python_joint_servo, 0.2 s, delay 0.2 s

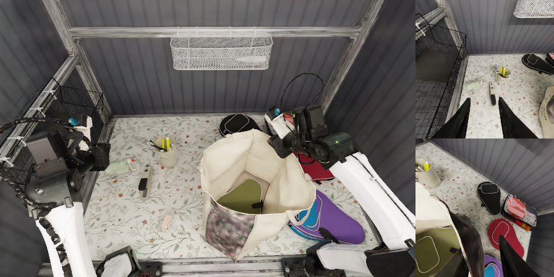R joints 21 73 81 -51 4 -17, 336 -187 296, 70 21 -68, 49 -83 25, 44. L joints 23 55 80 -57 20 13, 264 357 359, 86 0 -52, 0 -100 0, 45. Camera -137 53 865, 64 -2 -77, -2 -100 0
right.servo_j([0.362, 1.274, 1.418, -0.886, 0.065, -0.297])
right.gripper.move(0.044)
left.servo_j([0.398, 0.963, 1.392, -1.002, 0.343, 0.219])
left.gripper.move(0.045)

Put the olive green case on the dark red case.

right.servo_j([0.329, 1.218, 1.492, -0.783, -0.021, -0.338])
right.gripper.move(0.045)
